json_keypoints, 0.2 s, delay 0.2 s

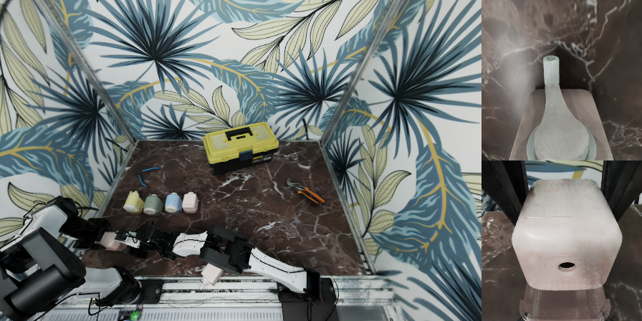R 155 376 19, 5 93 -36, 100 -6 -1, 47. L 160 439 62, 0 -11 -99, 100 -5 1, 53. Camera -42 -63 801, 62 -2 -78, -1 -100 1
{"right": {"points": [148.2, 264.5, 61.6, 121.2, 378.4, 18.8, 188.4, 374.3, 18.4]}, "left": {"points": [160.0, 452.6, 181.1, 196.6, 437.8, 62.1, 123.4, 441.1, 61.7]}}

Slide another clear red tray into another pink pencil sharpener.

{"right": {"points": [149.3, 278.0, 60.7, 144.6, 390.4, 17.5, 167.4, 389.1, 17.4]}, "left": {"points": [160.5, 452.0, 177.5, 176.5, 437.8, 58.4, 143.9, 439.5, 58.2]}}
